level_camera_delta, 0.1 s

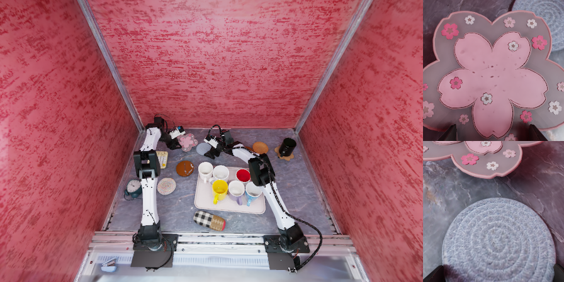R -24 915 696, -76 58 30, 37 0 93, 95. L -224 867 707, 50 82 26, 48 -2 -88, 66. Camera 928, 0 76 64, 100 0 0

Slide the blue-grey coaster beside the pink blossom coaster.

R508483498498501500501 L500500499500500500497
